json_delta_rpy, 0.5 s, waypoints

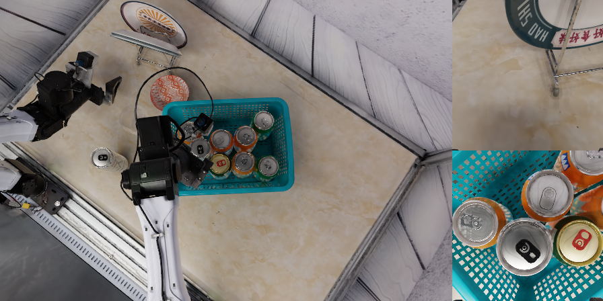R 330 -42 209, 39 1 -92, 0 -100 -2, 76. L 382 336 85, 87 13 -48, 11 -99 -6, 88. Camera 277 -188 960, 15 11 -98, 59 -81 0

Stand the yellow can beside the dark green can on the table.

{"right": {"position": {"x": 43.9, "y": -86.0, "z": -16.9}, "rotation": {"roll": -0.8, "pitch": 8.1, "yaw": -15.9}, "grip": 0.87}, "left": {"position": {"x": 0.0, "y": 0.0, "z": 0.1}}}
